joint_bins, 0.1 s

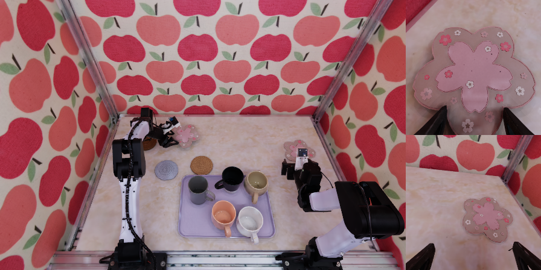R joints 0 92 18 54 11 -7, 380 -337 92, 92 -20 -35, -14 -97 18, 93. L joints 4 147 122 -44 44 60, 563 225 33, 29 -67 -68, -91 -41 3, 66. Camera -128 77 882, 64 0 -77, 0 -100 0

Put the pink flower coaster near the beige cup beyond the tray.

128 128 128 128 128 128 255 128 129 129 127 128 128 168
